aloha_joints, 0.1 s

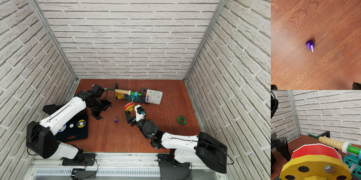R joints 61 68 21 50 27 6, 241 -31 245, 83 56 3, 55 -82 -13, 76. L joints -23 85 71 -61 12 -77, 269 148 163, 14 -28 -95, 76 -58 29, 90. Camera -112 -58 881, 63 0 -78, 1 -100 0
[-0.407, 1.483, 1.237, -1.071, 0.203, -1.339, 0.96, 1.070, 1.184, 0.363, 0.866, 0.472, 0.102, 0.82]

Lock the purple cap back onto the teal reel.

[-0.433, 1.579, 1.200, -1.139, 0.037, -1.459, 0.97, 1.176, 1.371, 0.396, 0.994, 0.841, 0.099, 0.74]
